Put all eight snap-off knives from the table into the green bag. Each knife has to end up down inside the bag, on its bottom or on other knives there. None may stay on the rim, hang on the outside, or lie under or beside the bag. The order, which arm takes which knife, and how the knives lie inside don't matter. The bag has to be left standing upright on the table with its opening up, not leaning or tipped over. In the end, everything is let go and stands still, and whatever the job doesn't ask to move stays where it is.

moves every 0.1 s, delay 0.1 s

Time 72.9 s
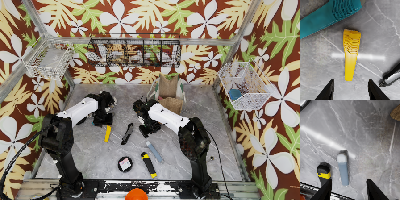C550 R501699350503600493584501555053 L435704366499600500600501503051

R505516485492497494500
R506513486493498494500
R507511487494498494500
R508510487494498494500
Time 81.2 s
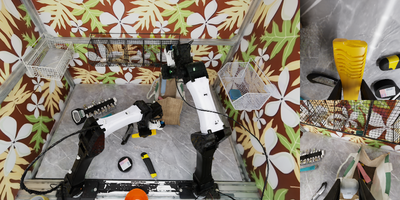C550 R519624403469563571594511532027 L494701351500600500515500401027

R504470508512500504490 L536502490500528500490
R504467506513501504490 L536504490500528499490
R504466506513501505490 L532509491500526499490
R504466506513501505490 L526511491499523500490
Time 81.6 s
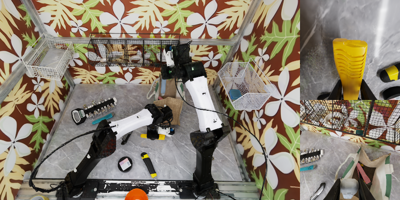C550 R519625404468563571594510533027 L506706349500600500487500401027

R504469505512501504490 L520507493499518499490
R503473502510501503490 L514505494500513499490
R502477498508500503490 L509503494500509498490
R501482496505500502490 L509502495500506497490
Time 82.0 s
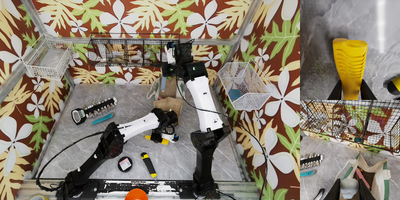C550 R520621407468558575594510532027 L511713348498600498471498404027

R501490497 L509504495500505498490
R500497499 L508505495500504498490
L507505495500503498490
L506504495
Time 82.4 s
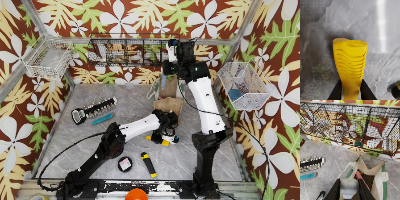C550 R520617406467554577594510533027 L512716348498600498467498406027

L505503496
R500503501 L505503496
R500505501 L506499496
R500507501 L506496496
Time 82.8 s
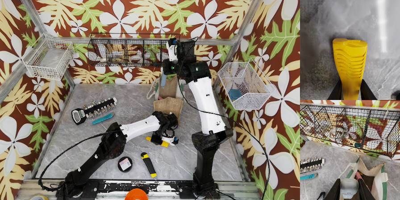C550 R520615406467553578594510533027 L511719348498600498466498406027

R500507501 L505495496
R500507501 L505495496
R500506502 L505495496
R499505502 L505495495
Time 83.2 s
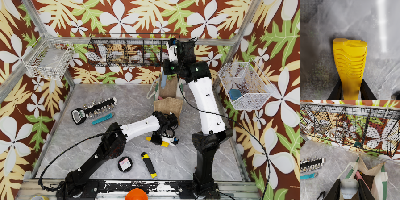C550 R520616405467553578594510533027 L511719348498600498466498406027

R499505502 L505495496
R499504502 L505495496
R499503502 L504495496
R500502501 L503495497
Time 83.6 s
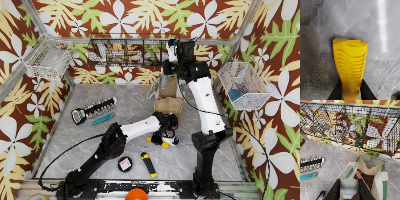C550 R520617406467554577594510533027 L512719347498600499466498406027

L501495498
L500495498
L500495498
L500495498
L500496499
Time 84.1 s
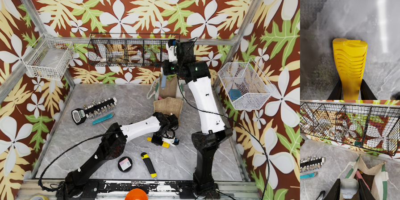C550 R520617406467554577594510533027 L513719347499600499465499406027

L500496500
L500496501
L500496502
L500496502
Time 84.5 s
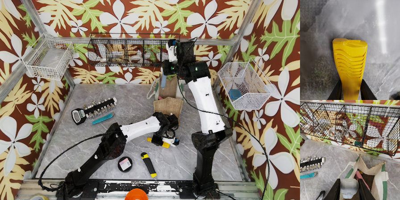C550 R520617406467554577594510533027 L513719346500600498465498406027

L500496502
L500496502
L500496502
L500497502
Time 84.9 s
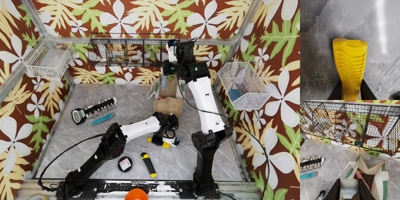C550 R520618406467555577594510533027 L513719346500600498465498406027

L499497502
L499498502
L500498502
L500499502
L500499502
L500500502
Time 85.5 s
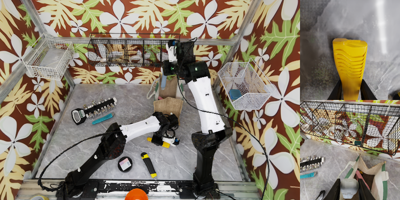C550 R520618406467555577594510533027 L513718346500600498465498406027

hold
hold
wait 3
R502510506498502499505 L500500500500499500520
R504521513496505498500 L500499500500499500520
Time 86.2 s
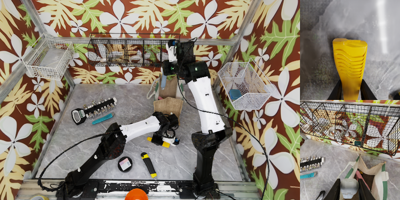C550 R520618406467555577594510533027 L513718346500600498465499406028

R506533517493507497500 L500497500500499500518
R508542520491509497500 L500496500
R509548521489509496500 L497482500
R510551520488510495500 L494470501500498501500
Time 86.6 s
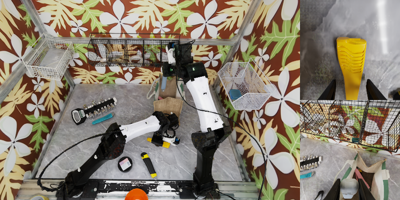C550 R521625409471559575595511529027 L513716347501600499465499406046

R508540516491508496500 L493470500
R509540511490507495500 L481472502501496501500
R509540510490507495500 L469476504502493503500
R508535509491506496500 L469484505502493503500
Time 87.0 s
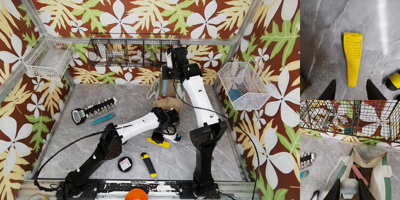C550 R523635412477566571597510522027 L512706347502600501466502406046

R509544508489505495500 L466490511503491502500
R509551506488504494500 L463496512504490502500
R509557505487501493500 L459500514504489502500
R507558506487499493500 L461499518506488500500
